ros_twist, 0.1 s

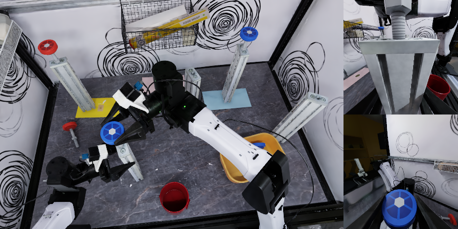R 236 152 397, -63 78 0, 78 63 -3, 58. L 238 148 231, 37 -93 1, -93 -37 -2, 61. Camera 15 4 865, 50 1 -87, -1 -100 -1

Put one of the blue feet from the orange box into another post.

right_twist: {linear: {x: -0.002, y: -0.005, z: -0.029}, angular: {x: 0.01, y: -0.02, z: 0.03}}
right_gripper: {position: 0.039}
left_twist: {linear: {x: -0.003, y: 0.004, z: -0.004}, angular: {x: 0.00, y: 0.00, z: 0.00}}
left_gripper: {position: 0.039}
